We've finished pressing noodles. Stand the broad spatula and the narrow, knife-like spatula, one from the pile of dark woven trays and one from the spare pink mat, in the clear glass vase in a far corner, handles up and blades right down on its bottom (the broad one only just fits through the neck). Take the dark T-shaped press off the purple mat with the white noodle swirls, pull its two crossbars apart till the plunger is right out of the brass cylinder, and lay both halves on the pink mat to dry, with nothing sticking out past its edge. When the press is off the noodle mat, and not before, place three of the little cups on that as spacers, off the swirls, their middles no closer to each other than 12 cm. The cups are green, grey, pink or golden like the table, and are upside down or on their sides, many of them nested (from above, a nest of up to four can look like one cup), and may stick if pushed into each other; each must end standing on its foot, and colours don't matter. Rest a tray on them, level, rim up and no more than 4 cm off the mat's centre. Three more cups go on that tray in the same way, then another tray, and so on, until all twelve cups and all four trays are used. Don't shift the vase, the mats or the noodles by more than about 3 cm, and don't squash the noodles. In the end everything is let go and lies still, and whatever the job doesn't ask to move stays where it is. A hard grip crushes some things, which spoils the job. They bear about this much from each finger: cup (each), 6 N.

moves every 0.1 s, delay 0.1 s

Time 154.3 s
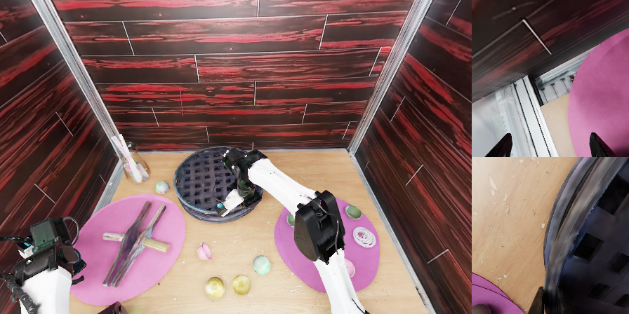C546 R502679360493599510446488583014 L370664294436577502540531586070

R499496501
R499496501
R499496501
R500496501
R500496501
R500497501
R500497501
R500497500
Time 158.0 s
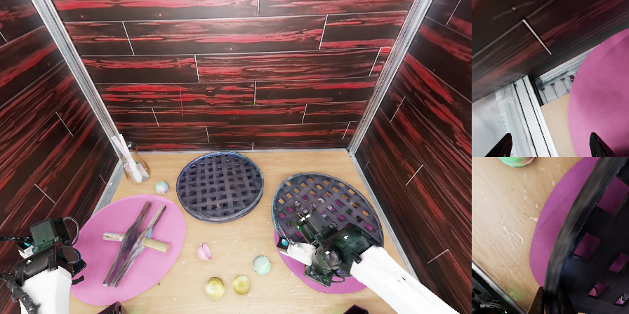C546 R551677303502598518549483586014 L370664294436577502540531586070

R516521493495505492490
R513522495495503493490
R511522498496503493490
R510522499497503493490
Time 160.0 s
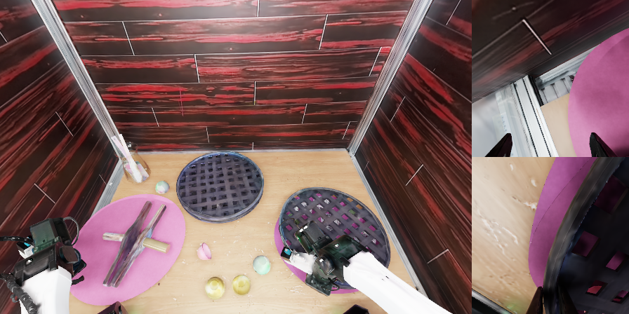C546 R556690301511598514551482584033 L370664294436577502540531586070

R498497495
R497497495497500502500
R497497495497500502500
R496497495497499502500
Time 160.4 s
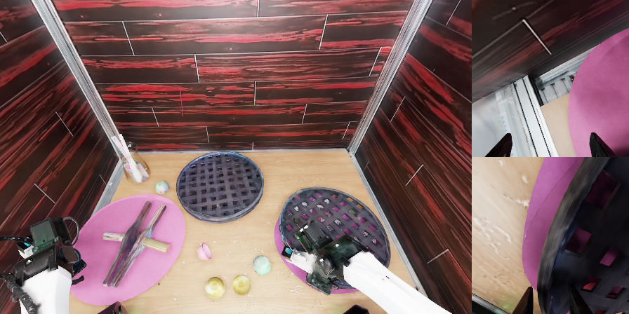C546 R556690302512598515552481583033 L370664294436577502540531586070

R496497495497499503500
R496497495497499503500
R496497495497499503500
R496497495497499503500
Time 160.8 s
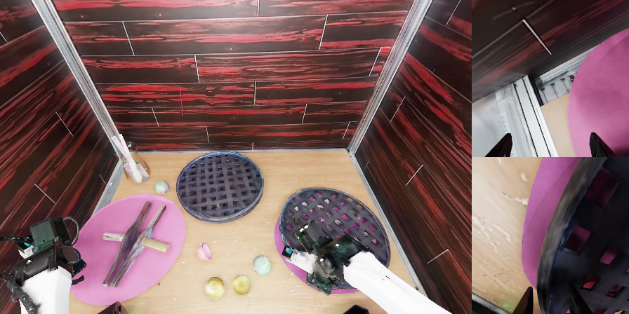C546 R557689301512598514552481583033 L370664294436577502540531586070

R496498496498499502500
R496500497
R497500498
R498500499
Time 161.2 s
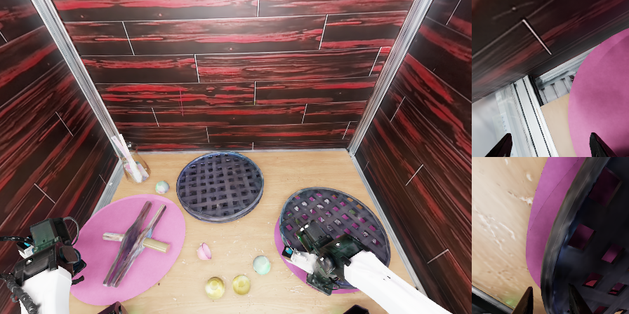C546 R556689301511599513552484584033 L370664294436577502540531586070

hold
hold
hold
R500497499
R501494497499500500500
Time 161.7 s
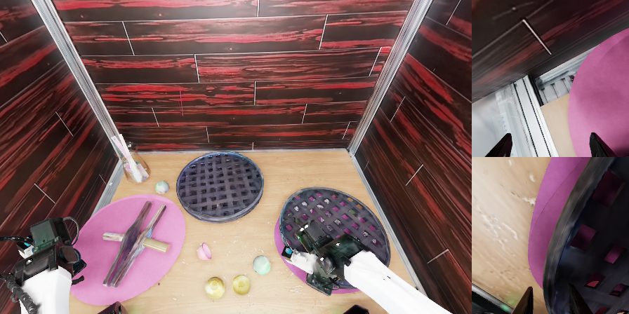C546 R556689300510599512552484584033 L370664294436577502540531586070

R497486499499499502500
R493479500499498504500
R474476504498493511540
R458476506496488518540
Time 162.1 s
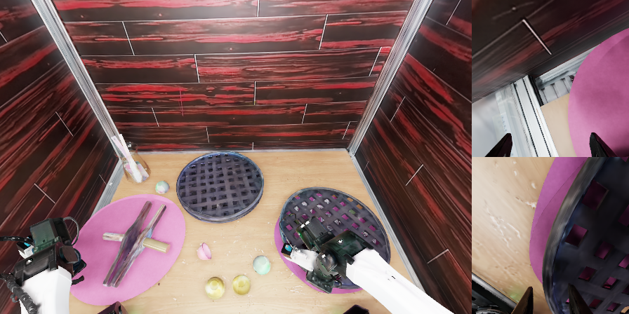C546 R553682302505599514552485584052 L370664294436577502540531586070

R435479512495481527524
R418482517495476533500
R407483522498473538500
R400482526501471541500
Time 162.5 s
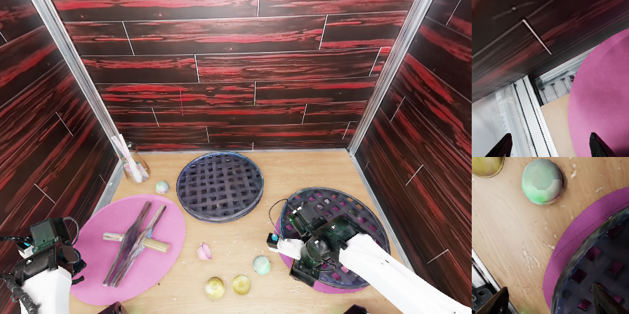C546 R533676307477597507537502593076 L370664294436577502540531586070

R399489528503471543500
R398495529505470544500
R401507527505469544500
R403512527506469545500
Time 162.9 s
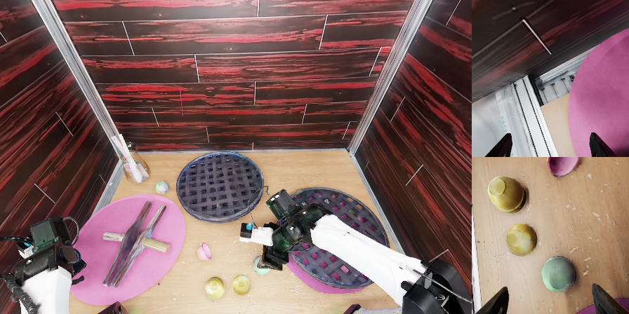C546 R506679316443582495509512599076 L370664294436577502540531586070

R409514526507471542500
R416513525508473540500
R434505521509479532500
R451500516508484525500
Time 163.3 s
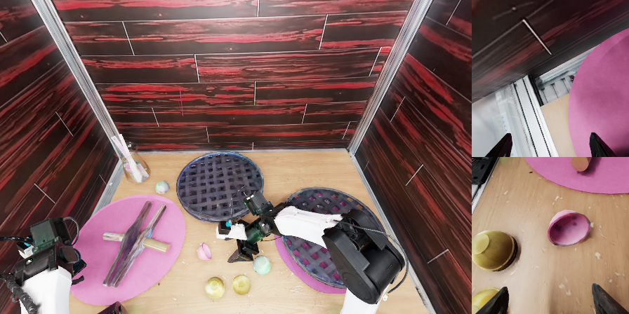C546 R482689324424561479482510598076 L370664294436577502540531586070

R472493509506490517500
R484492504505493512500
R492496500503495508500
R495499499501497505500
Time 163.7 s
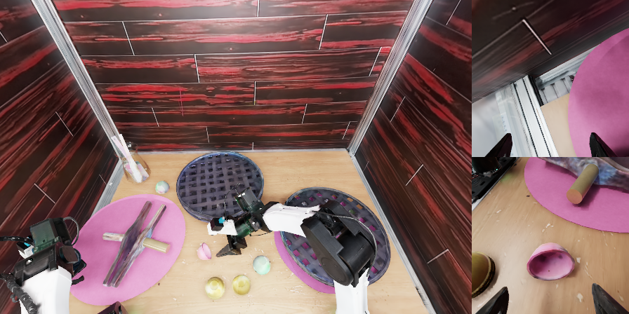C546 R476688327418553477475502597076 L370664294436577502540531586070

R496501499501497504500
R497502499501498503500
R498502499500498503500
R499502499
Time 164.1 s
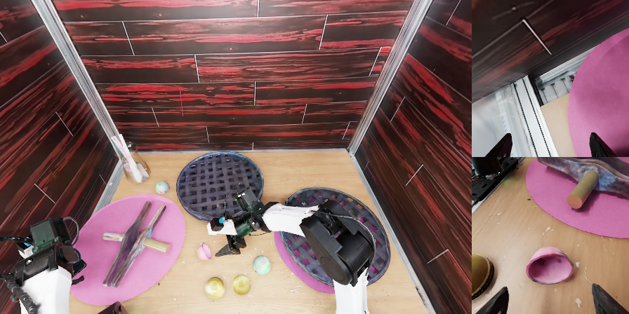C546 R475687327417551477473501596076 L370664294436577502540531586070

R500502498
R501502499
R501502499
R502502499
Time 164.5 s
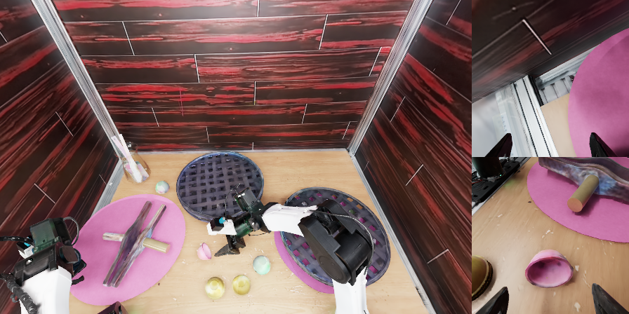C546 R475687327417549476472500596076 L370664294436577502540531586070

R502502499
R502502499
R502502499
R502502499
R502502499
R501502499
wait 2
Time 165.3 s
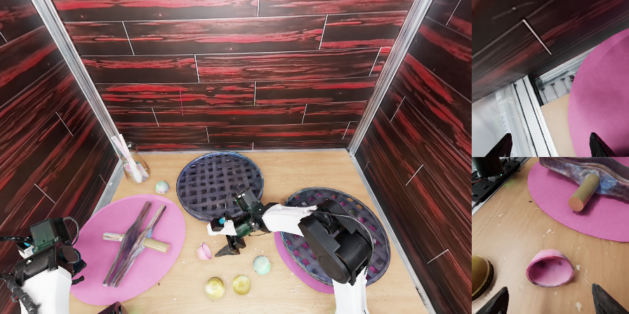C546 R475688326417550476472500596076 L370664294436577502540531586070

hold
R498505499501498499500
R496509498501496498500
R490515497501495498500
R482516497502494498500
R478513497503495500500
R477509497503496500500
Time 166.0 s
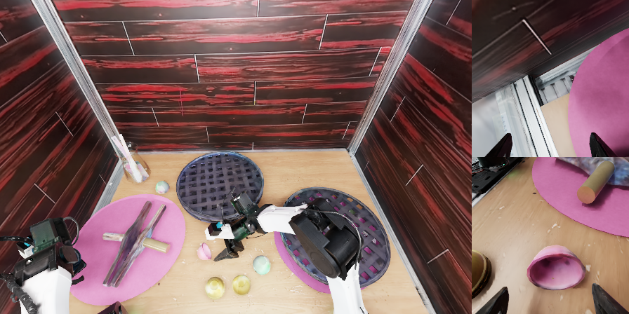C546 R472694324420552470467503594076 L370664294436577502540531586070

R482505499504498501500
R484501503504500502500
R489498506504501502500
R492497508504502501500
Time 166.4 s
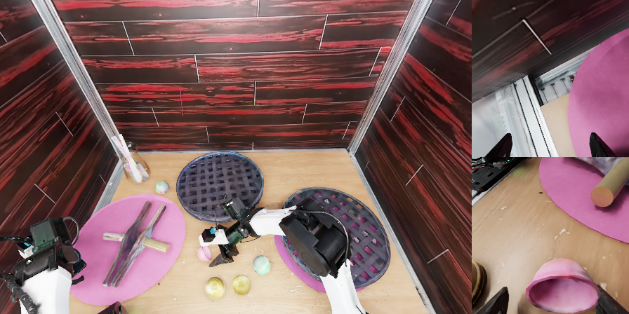C546 R468697322421551467463502593076 L370664294436577502540531586070

R493497508503502500500
R494497507503502500500
R494497507503502500500
R494497507503502500500
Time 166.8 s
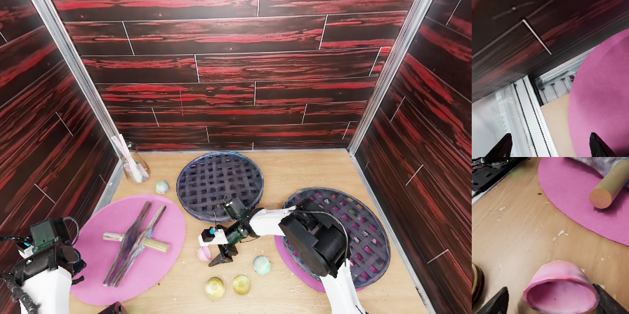C546 R468697322420551468464502593076 L370664294436577502540531586070

R494497507503501500480
R496498505502501500480
R498500503501500500490
hold
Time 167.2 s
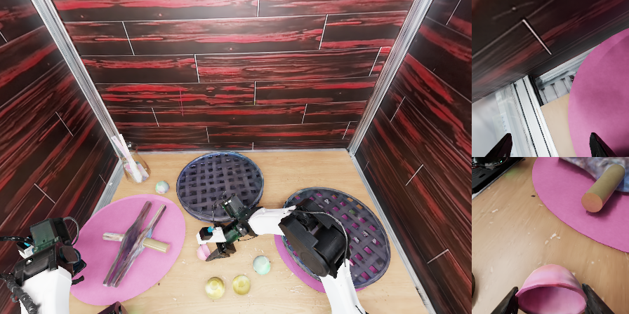C546 R467696324420552470465499594058 L370664294436577502540531586070

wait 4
R501501499
R501501499
R501501499
R501501498
R501501498
R502501498
R502501499
R501501499
R501501499
hold
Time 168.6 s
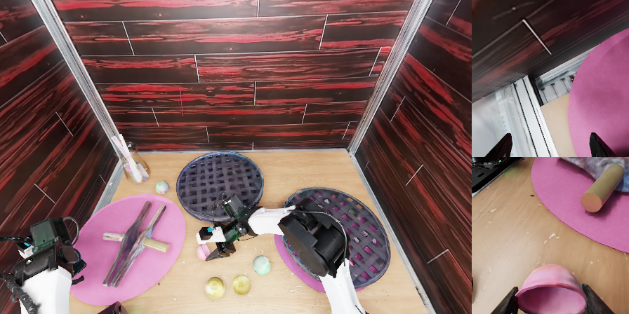C546 R466696324420552470464499593058 L370664294436577502540531586070

R501501499
R501501499
R501501499
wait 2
R501498499
R502495499
R502487499499501499500
R502479499
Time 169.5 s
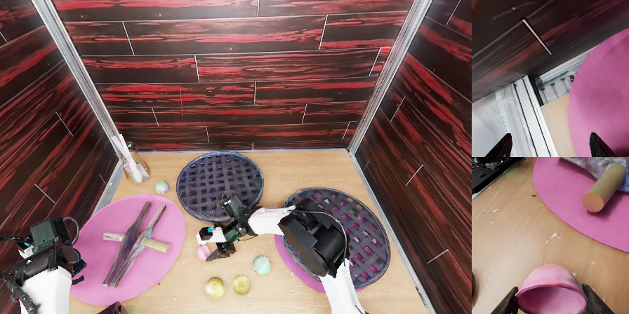C546 R467696323420552469464501593058 L370664294436577502540531586070

R501471500
R499463502
R496460506504501503500
R494461508506501505500
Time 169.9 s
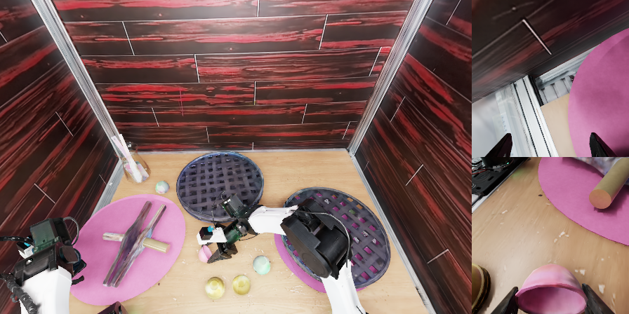C546 R468693322423554466464506593058 L370664294436577502540531586070

R495469507506501505500
R495475506506501504500
R495477506505501504500
R495477507506501505500
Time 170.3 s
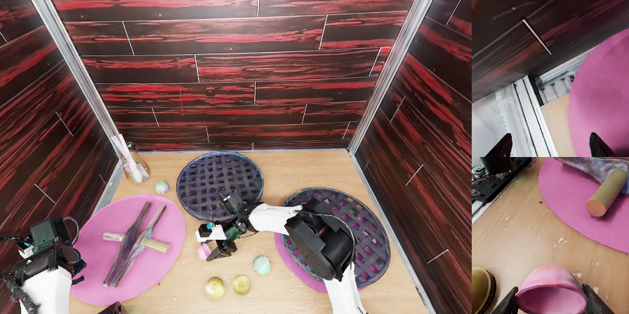C546 R468691322423554466464507593058 L370664294436577502540531586070

R494477508506501505500
R494476508507501505500
R494478507506501505500
R495485506505500504500
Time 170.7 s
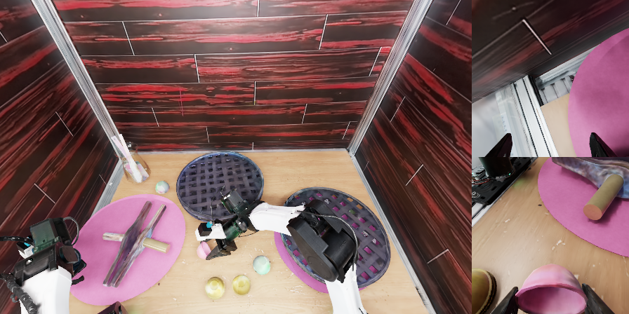C546 R467686323421553469464502593058 L370664294436577502540531586070

R497494504502500502500
R499501502
R500504500
R500504500
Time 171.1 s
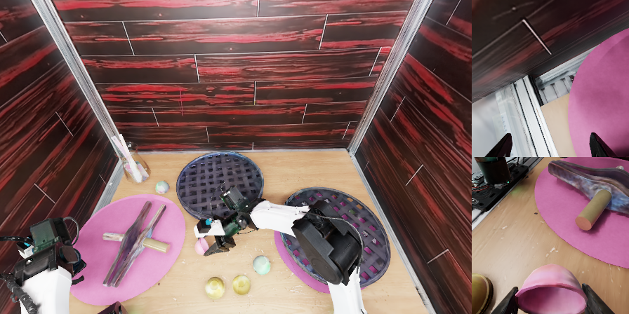C546 R467684324420552470464499593058 L370664294436577502540531586070

R500504500
R501504500
R501504499
R501504499
R501504500
R501504499
R501504500
R500504499
R500504499
R501503500
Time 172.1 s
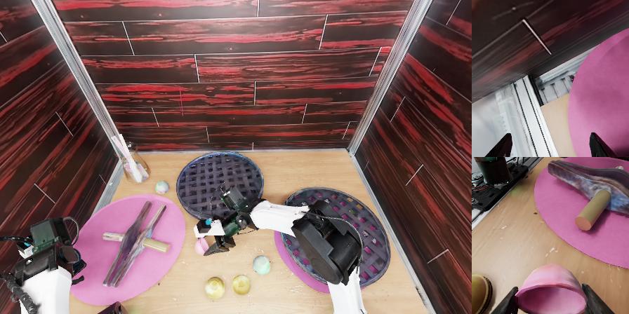C546 R466684324420552470464500593058 L370664294436577502540531586070

hold
hold
hold
R508501502501503496500 L507502500499504499506
R516501505501506492500 L515503501499509497506
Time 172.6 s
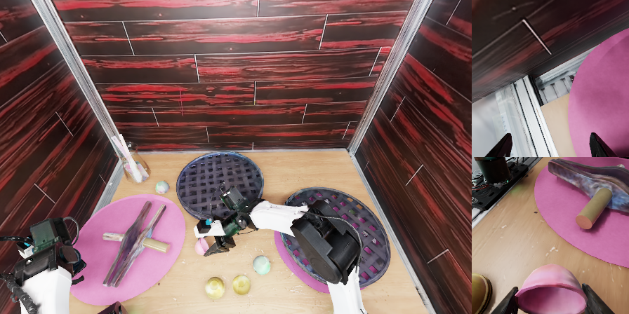C546 R467685324420553470465500594058 L370664294436577503540531586072

R535496510502511484500 L531506502497520495500
R552489514502516478500 L545510504496529493500
R566477518504519474500 L557514506494540491500
R572474518504520472500 L562516505492546491500
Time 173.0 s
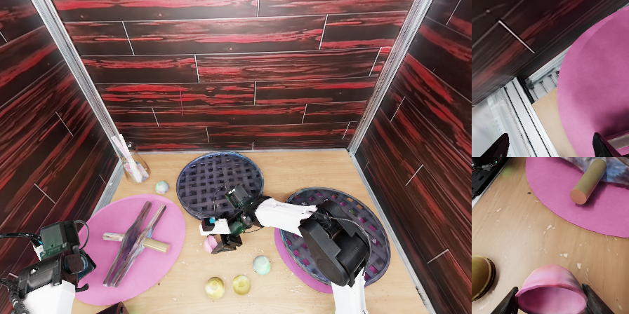C546 R478684329427566481478503597058 L381663297440577521562529573075

R576478515502519469500 L565516505491551491500
R577480514501519467500 L565517506490554492500
R577480515501517466500 L565517504489554494500
R579479515501516466500 L565516503489553495500
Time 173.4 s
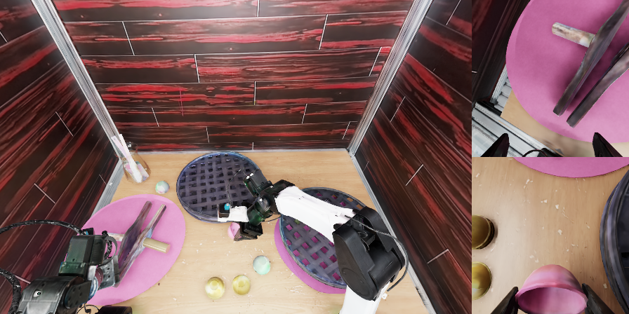C546 R498677335447584496499505600058 L402665301466582547594527522075

R581483514500515466500 L565516502490549496500
R584487513499515465500 L562514503491542496500
R584490511498513464500 L562514504490535497500
R584493510496512464500 L563513507491531497500
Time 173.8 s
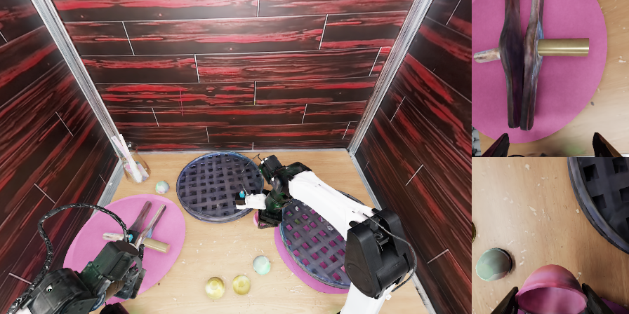C546 R521673343475597503518501598058 L423669303494587549591525468075

R581497512494511465500 L566511509492527496500
R578500513493510466500 L568509510494524495500
R565504510493507472500 L569507510494521494500
R553506506494505478500 L571503511495519494500
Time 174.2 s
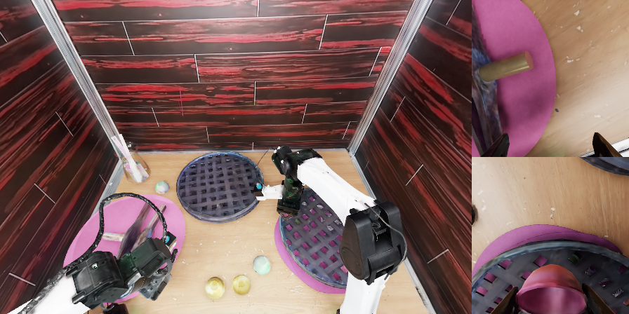C546 R542673350504600501531498595058 L441674304503592539579522442075

R535513499495502485500 L571501512495517493500
R522517497497501490500 L571501511495516493500
R513519495497499494500 L570501510494515493500
R509520494497499496500 L570501508494514494500
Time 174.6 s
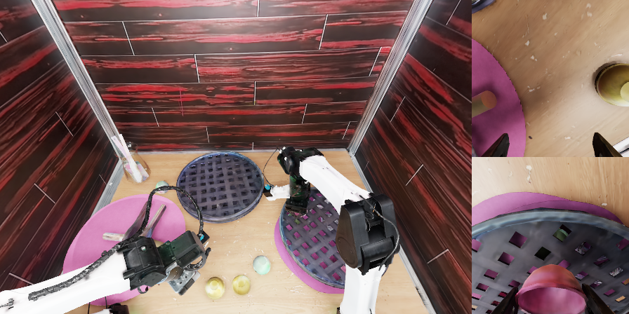C546 R549678350514599497534498594058 L461677307508595531569517430075

R507517496498499497500 L570502508493514495500
R507513496498499497500 L568504506492513496500
R506509496498499497500 L567504506492512496500
R506507495498499497500 L566505504492512496500
